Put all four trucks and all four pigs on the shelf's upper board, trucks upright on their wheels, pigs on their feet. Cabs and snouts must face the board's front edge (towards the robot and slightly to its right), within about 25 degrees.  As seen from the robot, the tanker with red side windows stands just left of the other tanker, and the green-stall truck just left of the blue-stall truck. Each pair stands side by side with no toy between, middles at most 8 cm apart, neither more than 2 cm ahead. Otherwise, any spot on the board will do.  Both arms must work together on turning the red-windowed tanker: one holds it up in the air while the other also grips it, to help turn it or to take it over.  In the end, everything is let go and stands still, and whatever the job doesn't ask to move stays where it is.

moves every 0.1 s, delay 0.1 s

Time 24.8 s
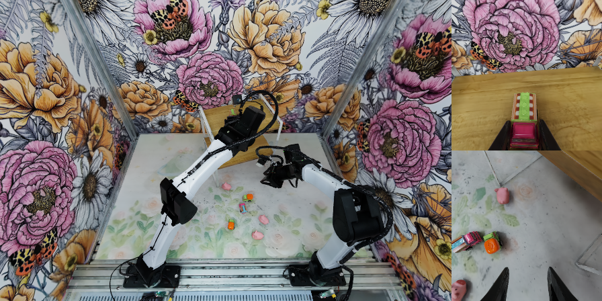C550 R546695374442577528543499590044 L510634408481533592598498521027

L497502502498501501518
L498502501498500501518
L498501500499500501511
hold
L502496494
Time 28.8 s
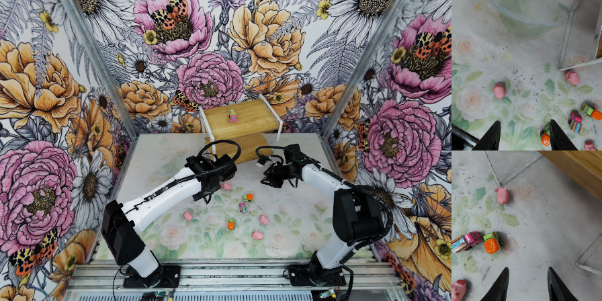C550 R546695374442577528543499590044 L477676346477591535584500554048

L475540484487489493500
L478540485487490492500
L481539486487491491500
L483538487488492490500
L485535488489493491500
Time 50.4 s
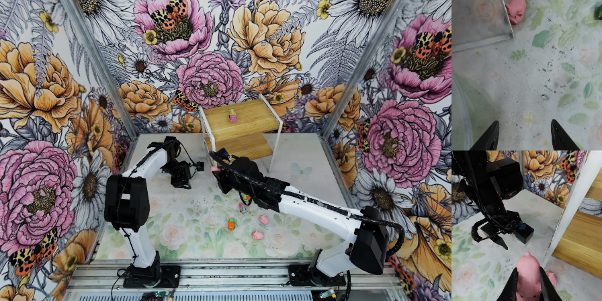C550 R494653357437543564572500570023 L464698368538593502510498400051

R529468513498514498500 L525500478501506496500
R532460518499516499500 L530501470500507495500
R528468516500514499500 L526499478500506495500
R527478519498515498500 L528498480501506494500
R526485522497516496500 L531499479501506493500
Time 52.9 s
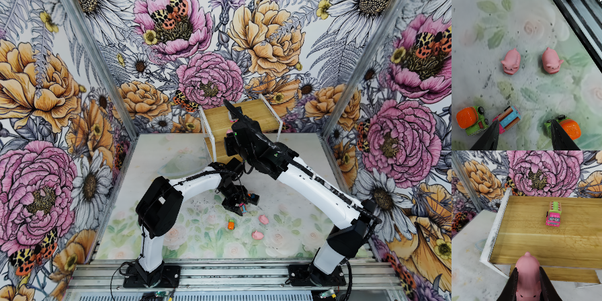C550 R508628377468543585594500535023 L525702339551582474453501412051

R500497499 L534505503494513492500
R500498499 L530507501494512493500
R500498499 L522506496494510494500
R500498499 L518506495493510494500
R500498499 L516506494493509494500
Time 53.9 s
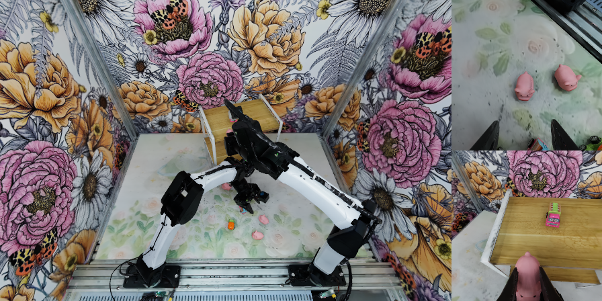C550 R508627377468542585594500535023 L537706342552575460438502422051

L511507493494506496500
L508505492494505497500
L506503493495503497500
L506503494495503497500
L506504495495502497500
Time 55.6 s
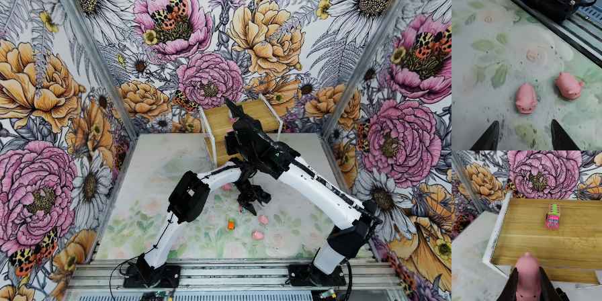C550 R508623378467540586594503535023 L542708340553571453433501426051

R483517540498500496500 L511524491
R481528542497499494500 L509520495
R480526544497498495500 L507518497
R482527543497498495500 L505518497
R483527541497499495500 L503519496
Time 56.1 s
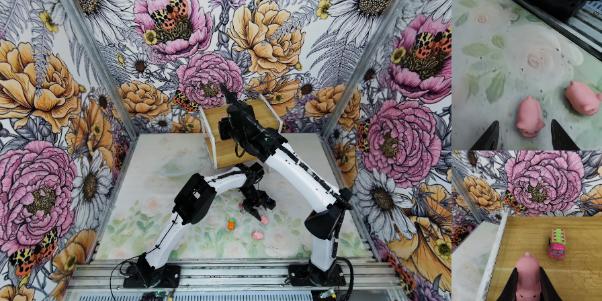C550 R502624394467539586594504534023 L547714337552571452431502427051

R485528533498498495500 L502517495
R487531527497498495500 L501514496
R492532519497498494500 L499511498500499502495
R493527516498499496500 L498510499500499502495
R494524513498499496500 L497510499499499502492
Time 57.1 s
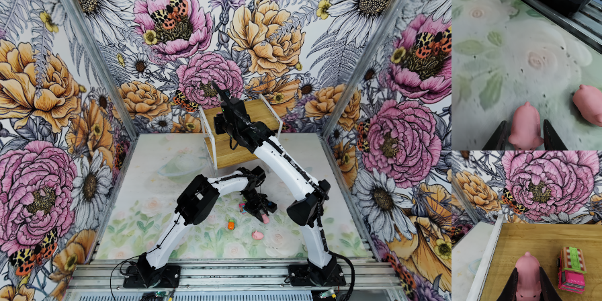C550 R498629403467540585594503535023 L547719335552571451432500427032

R496518510499500497500 L500500501501499501492
R496518510499500497500 L499500501501499501492
R496517509499500497522 L499493501501499501492
R497514507499500498522 L498485501501499501492
R498507503500500499513 L498480503501492501492
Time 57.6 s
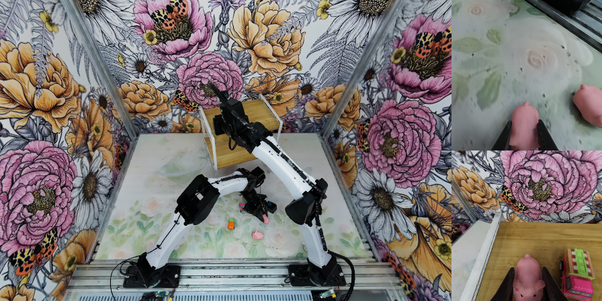C550 R497633405468542585594501535044 L548719336552571452432500427023

L498475505501484500495
R503495494 L500472509502478500495
R506490486 L506469516504474498506
R512483474500502500500 L514471524506474496500
R519470461501503501500 L516475525506474495500
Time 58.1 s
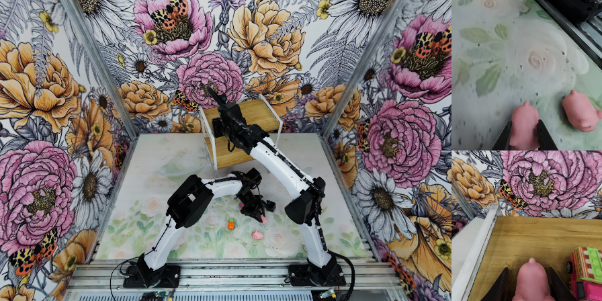C550 R498637405469543585594500535044 L545715335558572462451494413023

R521467459501504501500 L516479524505478495500
R528470459500508502500 L515481523505480496500
R537476464500513502500 L516479524506481495500
R546488467498517501500 L516477524507480495500
R538492475498514501500 L514476521507485495500
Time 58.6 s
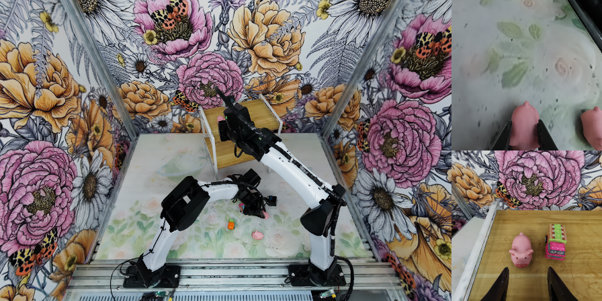C550 R506630394475543587596499528044 L547716340564573476472493404023

R539494478499514501500 L515475522507485495500
R543497479499514502500 L515476524507484494500
R550500478499516501500 L515476525507482495500
R541493482500514502500 L514476522507485495500
R543491485502514503500 L515475523507484494500
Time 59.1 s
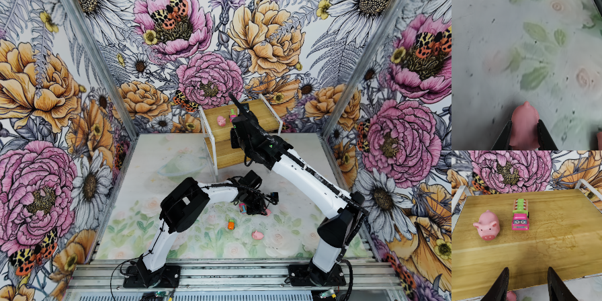C550 R520633387490546588599498513044 L549716344566575489491493401023

R548496487501516503500 L515474524508483494500
R555503487500517502500 L515474526508481494500
R543497490501514502500 L514474523508485494500
R542497489502514502500 L514473524508484494500
R544500489502515502500 L514473525507483494500
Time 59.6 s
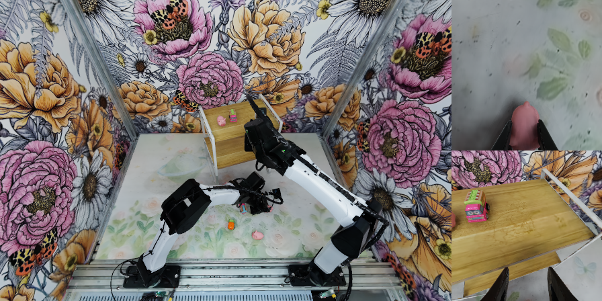C550 R533636385502546589600498499044 L552716348566575500507494400023

R551505488501517502500 L515474526507481494500
R542499491502514503500 L514474524508485494500
R541498491503514503500 L515474525508484493500
R542501491503515502500 L516474527508483493500
R548506491502517502500 L517474528508481493500
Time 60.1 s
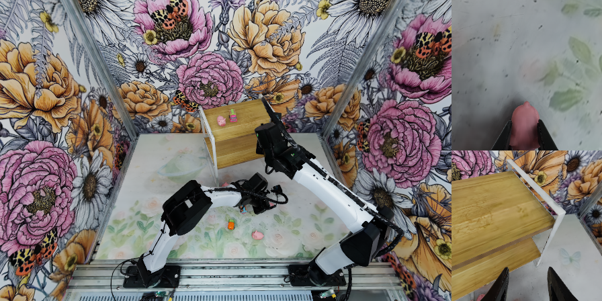C550 R549641383516547587598498483044 L553716351563576513526495403023

R539502492502514502500 L517474526508484493500
R539502492503514502500 L518474527508483493500
R541503492503514502500 L518476528508482494500
R548507491503516501500 L518478529507480494500
R538502492503514501500 L515481525507484494500
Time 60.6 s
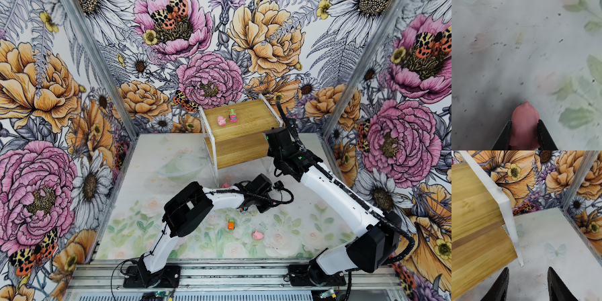C550 R564647383530548582594498467044 L556714355560576526543497410023

R536503492504514501500 L513483524507483495500
R538505493504514501500 L512484524507482495500
R546510492503517501500 L514483525507480495500
R538504492503514501500 L513482522506484495500
R535503493504514501500 L512483522506483495500
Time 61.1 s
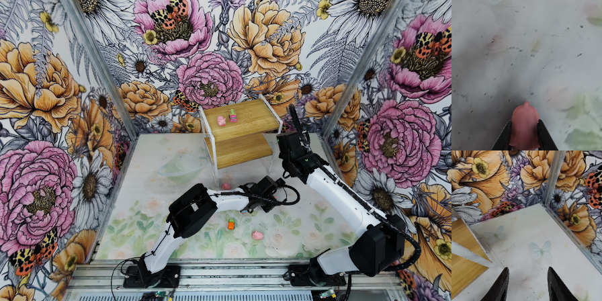C550 R577653383542548577588497453044 L558715358555576536556498417023

R537505492504514501500 L509485522506482496500
R544509492504516500500 L508487521506480496500
R536505492503513500500 L507488518506483497500
R534505492504513500500 L506489517505483497500
R534505493504514500500 L505489517505482496500
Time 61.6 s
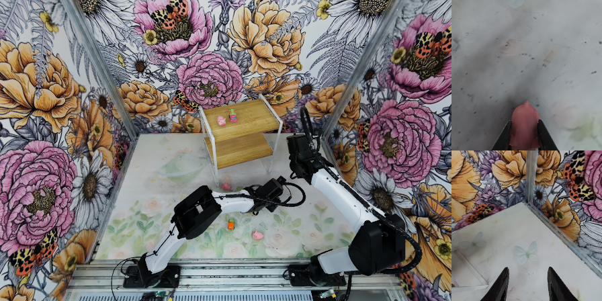C550 R591659383553548570580498440044 L559716360547575546570499429023

R538509492503515500500 L505490517506481496500
R534507493503514500500 L504490516506483497500
R528508494502512499500 L504488515506487497500
R522508495502510499500 L504485515506491497500
R519509495501509499500 L503483515506493497500
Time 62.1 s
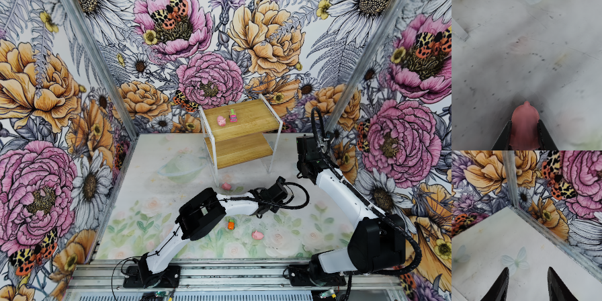C550 R603662382562546563571500429044 L559717361540575552580499439023

R517508494500508499500 L505483514506495497500
R514506494500507499500 L505484513506495497500
R513506494500507499500 L505486511505497497500
R512506494499507499500 L503492507503498498500
R512507494499507499500 L502496504
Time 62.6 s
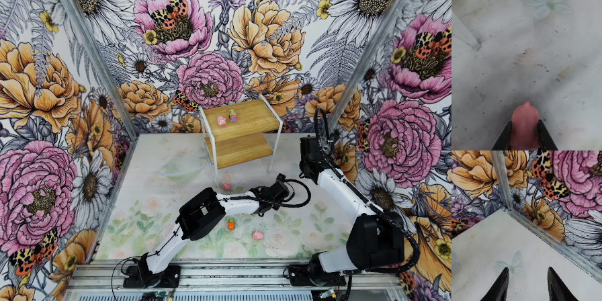C550 R607664382566546560567501426044 L560714364539572557582501443023

R512507494499507499500 L502498502
R510504494499506499500 L502498502
R507503493499505498500 L502498501
R505503493499504498500 L502499500
R504502493499503498500
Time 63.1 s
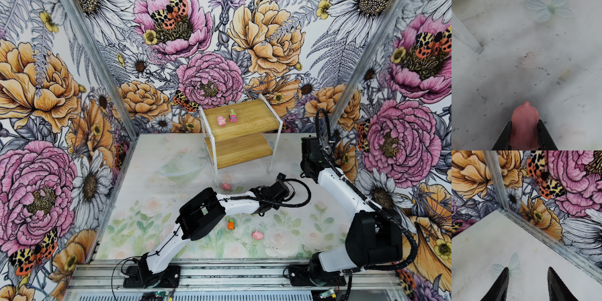C550 R609665382567546558565501424044 L560713364539572558582500443023

R504502493499503499500
R504501493499503499500
R503501494499503499500
R503501494
R502502495
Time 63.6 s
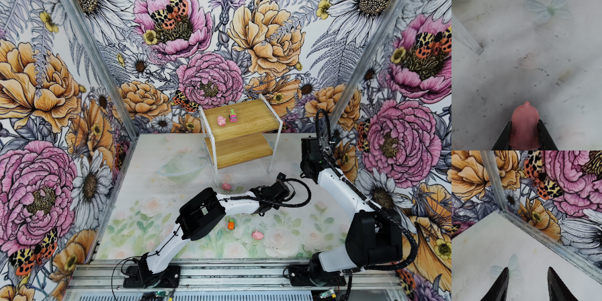C550 R610665382569545557563501422044 L560713365540571558582500443023

R501502496
R500501497
hold
hold
hold
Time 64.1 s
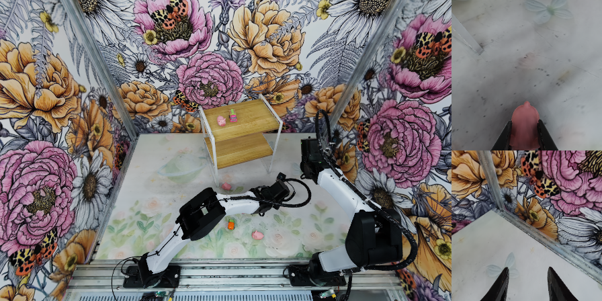C550 R610666381570546555562499422044 L560713365540571558582500443023

R499498500
R499498501
R499498501
R499498501
R499498501
R499498501
R500498501 L500505500
R500498501 L500511501
R500498501 L500513501
R499498501 L499514500
R500498501 L498511499
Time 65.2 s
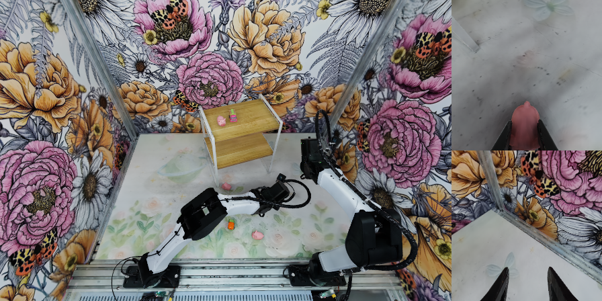C550 R610666381570546555562499422044 L561716365540571557582500443023

R500498501 L498508499
L497508498
L496509498
L495510497
L494510497
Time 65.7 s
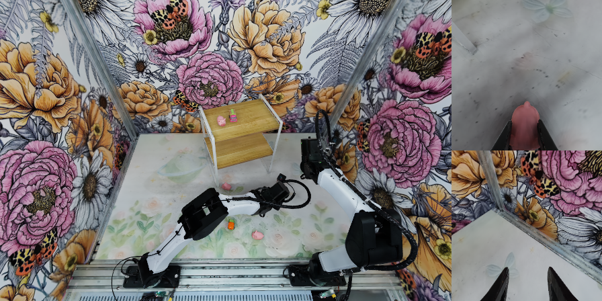C550 R610666380570546555562499422044 L562716365541570558582499443023

L494509497499500502530
L494508498499500502530
L496506498500500502516
L498502499
L496495496
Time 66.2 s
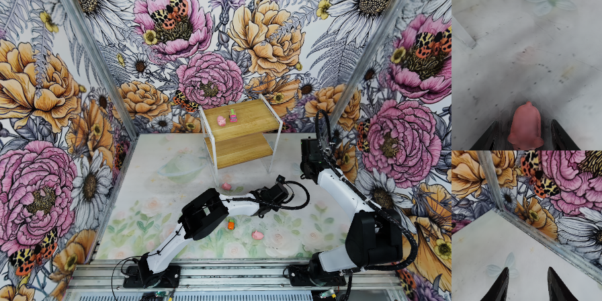C550 R610666380570546555562499422044 L561718364540571558582500443052

L493488493
L488475487500498500500
L485457483502497498500
L487451484502497498500
L478452490504491496500
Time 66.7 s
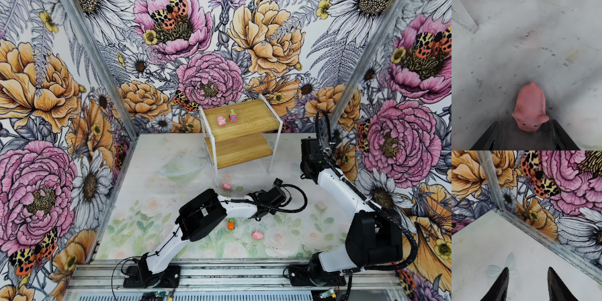C550 R610666381570545555562500422044 L556717359538573556582501443052

L467460496504486496500
L454471497504482498500
L453474501504481498500
L452473504505480497500
L451473506506480496500
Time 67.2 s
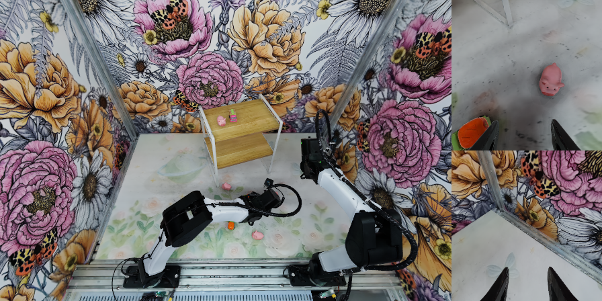C550 R610666381570545555562500422044 L542711356529572563590502456052

L464475505505485496500
R490507496500499500505 L463476509505484496500
R481514491499498500505 L460477511506483496500
R475521487499497500500 L450478511506481497500
R480522486 L460478510506484497500
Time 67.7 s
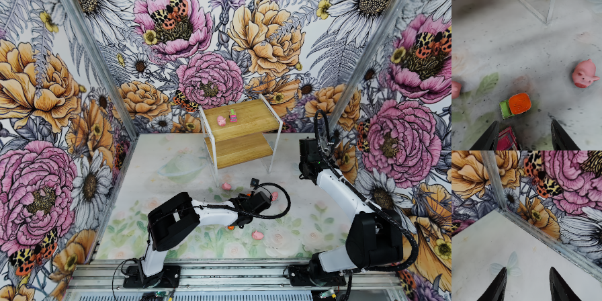C550 R605667380567545558565501424048 L527709355519570569596502472052

R481526484498500500500 L461477511506484497500
R478527482499500500500 L458479511506484498500
R472531479499499499500 L449482511505482499500
R480526482 L459483510505485499500
R482525482499501499500 L458483510505484499500
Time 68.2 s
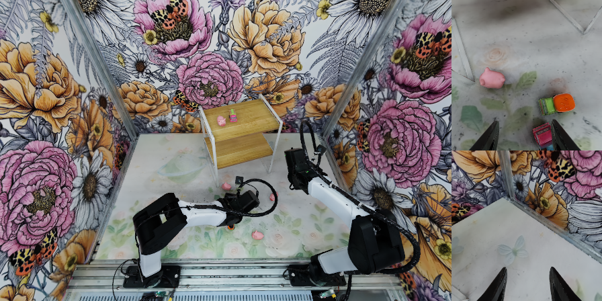C550 R594675375563547562570501428048 L513706358508567574599500489052

R481526481499501499500 L455485509504484500500
R474532478498499498500 L446486510504482501500
R482529480497500497500 L456486509504485501500
R484531479496501497500 L456486508504484502500
R483534478495501496500 L455487508504484502500
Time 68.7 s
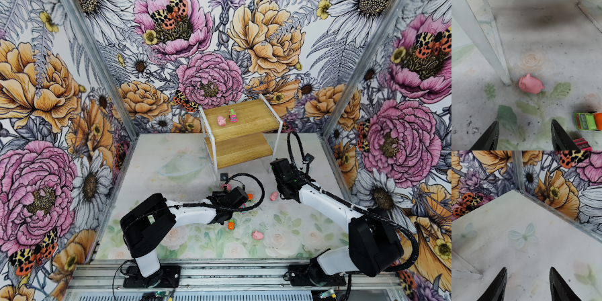C550 R584680372559546567572507431048 L500704361497565576600499505052

R477539474494499495500 L446487510503482502500
R486535476493500494500 L454488508503485503500
R488533476494500494500 L455487508503485503500
R486532475495500494500 L455488509503484503500
R479535472495498493500 L447488510503482503500
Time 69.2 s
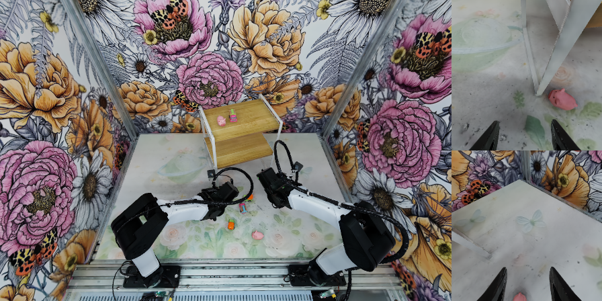C550 R572688367554548569576508436048 L486703365484564575598498522052

R488531475494499493500 L456488508503485503500
R491530475495500492500 L456488508502486504500
R490529474495500492500 L456488509502485504500
R483533472495499491500 L448487512502483504500
R489526476496499492500 L458487509502486504500
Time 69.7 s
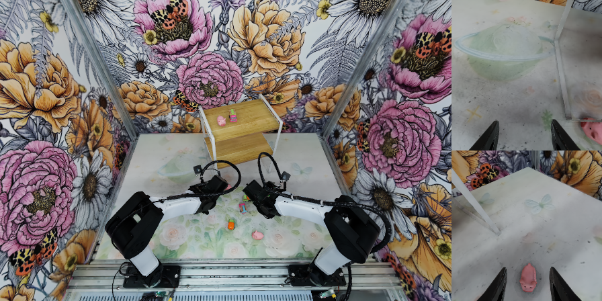C550 R559697360549550571580506441048 L470702370470563572592499539052

R496523484498501493500 L460485510502486503500
R501521489499501493500 L461484512502486503500
R501524491498500492500 L459482515502485503500
R500523492498499492500 L464481516503486503500
R503516493499500492500 L471483514502489503500
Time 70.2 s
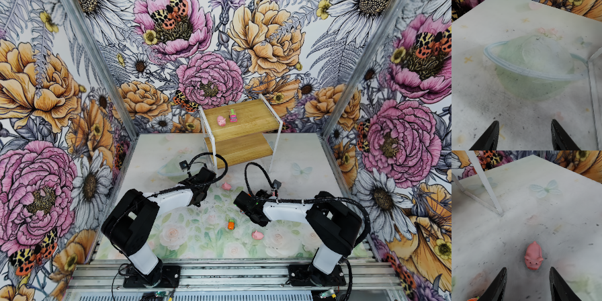C550 R554704357547551572582505442048 L456700375459562567584498554052

R507511493499501492500 L476488511501490504500
R509508493499501492500 L478491508500491504500
R510506494499501492500 L481491507500492504500
R510506494498501492500 L482490506500493504500
R510506494498500491500 L483489506500494504500
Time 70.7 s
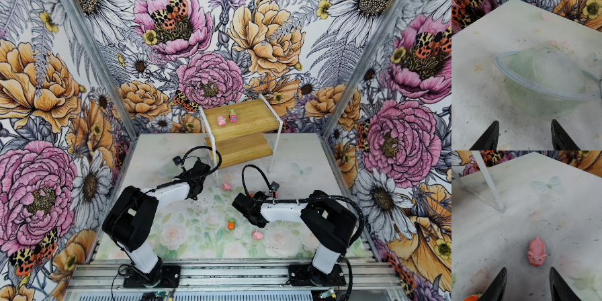C550 R553706357548551572581506442048 L451699379454562564580498560052

R509505494498500492500 L484489505500494504500
R508503495498500494500 L484489505500494504500
R507502495498500496500 L485490504500494504500
R506502496499500497500 L487490503500495504500
R504503497 L489491501500496504500
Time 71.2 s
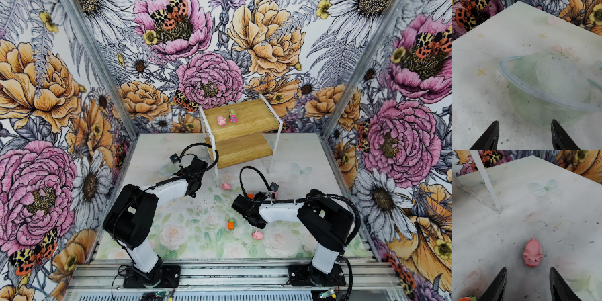C550 R555707356550548572581501442048 L448699381452561562578498563052

R502502498 L491491501500496504500
L491491501500496504500
L491491501500497504500
L491491500500497504500
L493492500500497503500
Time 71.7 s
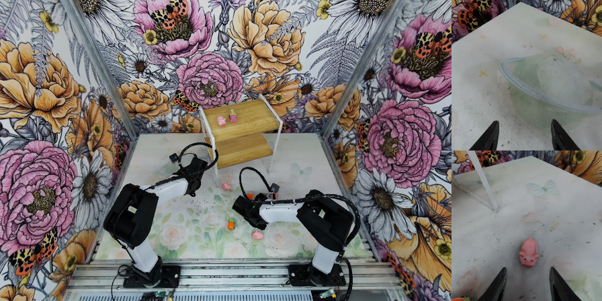C550 R556707355551548571581500442048 L447698381450561562577499564052

L495494499
L498496499
L499499499
hold
hold
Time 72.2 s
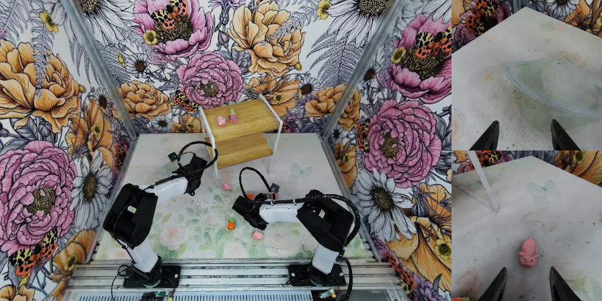C550 R556707355551548571581500442048 L445697381447560560576501565052

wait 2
R504509509500507500500
R509518517499513500500
R512522522500513500500
R515518523501510502500
R512511517501506502500
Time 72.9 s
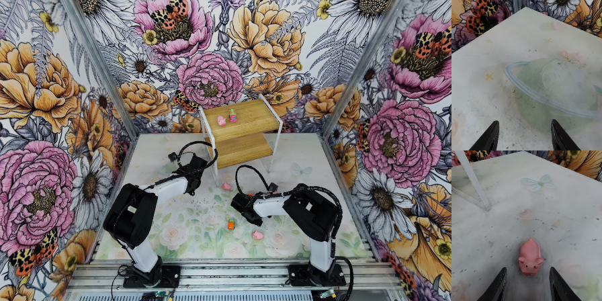C550 R559714360559548565575498434048 L445696381447560560576501565052

R507508515502502502500
R504507511
R503506508
R503504506499500500495
R503502505499500500495
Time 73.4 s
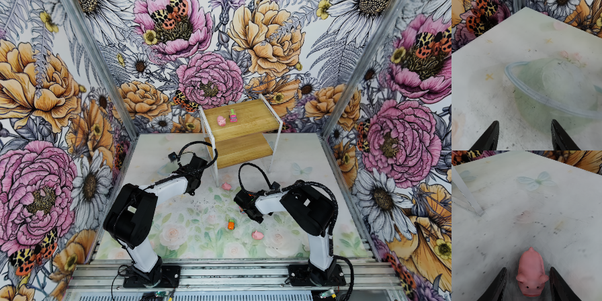C550 R560717363559548565574501432047 L445696381447560560576501565052

R503501504499500500492
R503501503499500499492
R503501502499500499492
R503501502498501499492
R503501502499501499492
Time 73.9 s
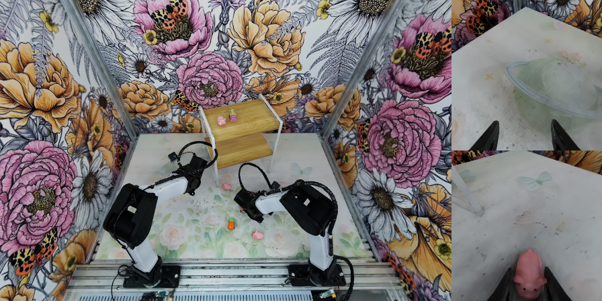C550 R561717363559548565574501432033 L445696381447560560576501565052

R502501501499500500492
R499500502500500500492
R499500501500500501492
R499493501500500501492
R499485501500500501492
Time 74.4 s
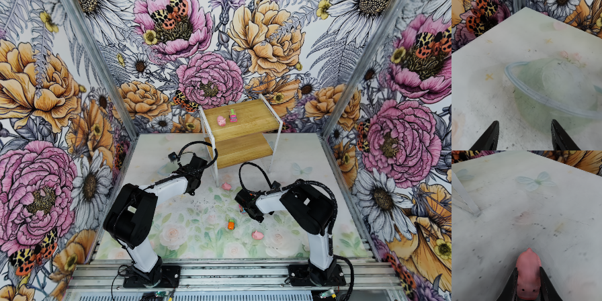C550 R561717364560548564573499432023 L445696381447560560576501565052

R496471500500495501495 L512502491500503500495
R494458500500490502495 L523504482501507501495
R493456499501489503506 L526505478501507501495
R492457499500487502500 L529507472501508502495
R491461499498486501500 L527507472501506503500
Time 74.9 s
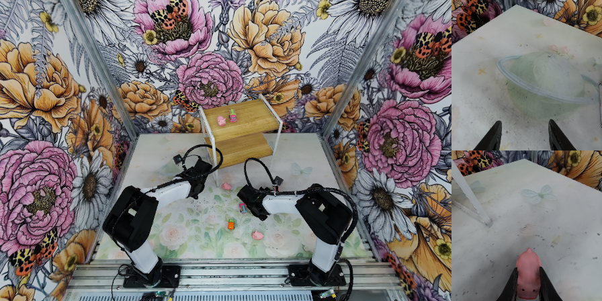C550 R561704364554547569579500438023 L454697377453559566581499559044

R490458500497485501500 L527509469501506504500
R491469500498488502500 L517507476501504504500
R490468501498488501500 L515508475500504504500
R490467501498487501500 L517508474500503505500
R489457502498485502500 L523509470500505505500
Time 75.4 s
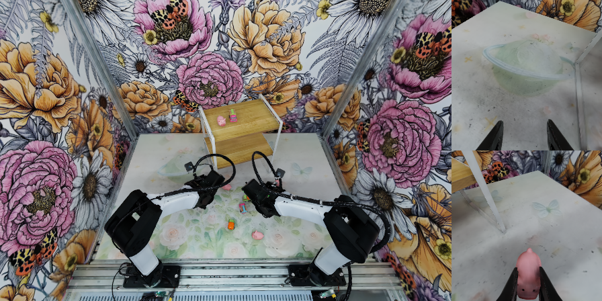C550 R559692364545548575586497450023 L466698370460557571586496552043

R490463502499488503500 L517509474499504505500
R489461504500488503500 L514510476499503506500
R488461506499487502500 L515511475499502507500
R488454507499485503500 L522512472500504508500
R490460506500488504500 L517511478499503507500
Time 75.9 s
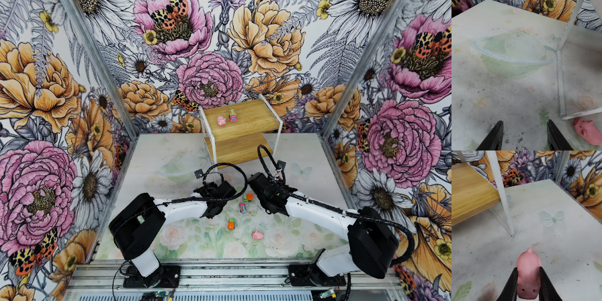C550 R557679366535549580592496462023 L479699362466556576590495543043

R489458506501487504500 L516509481500502507500
R488459506500486503500 L518507481501502506500
R486451508500484504500 L526508478501504507500
R488458506501487505500 L517508480500503507500
R487456506502486505500 L515507481501502508500
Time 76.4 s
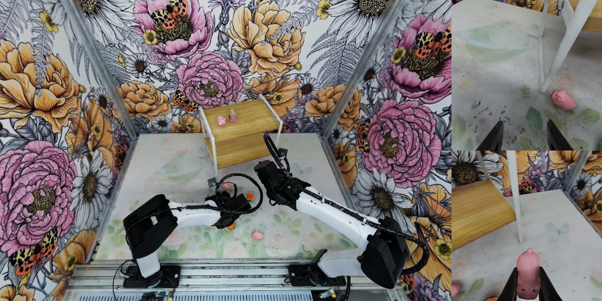C550 R556666369526550583596496473023 L491700355472555579593495537043

R486457507501484504500 L516506481501502508500
R485449510501482504500 L524507478502504508500
R486457507503486505500 L516507481501503508500
R485457508503484505500 L514506481501503509500
R483459509502482504500 L515506481502503509500
